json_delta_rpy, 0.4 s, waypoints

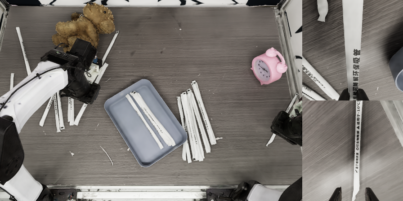R 215 -453 49, 11 -7 -99, -56 -83 0, 27. L 324 184 65, -1 1 -100, -38 -92 0, 7. Camera 52 -29 843, 32 0 -95, 0 -100 0

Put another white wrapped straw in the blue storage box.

{"right": {"position": {"x": 4.0, "y": -8.0, "z": -12.0}, "rotation": {"roll": -2.7, "pitch": -4.3, "yaw": -0.8}}, "left": {"position": {"x": -0.4, "y": -0.1, "z": 0.0}, "rotation": {"roll": 0.0, "pitch": -0.1, "yaw": 0.0}, "grip": 0.06}}
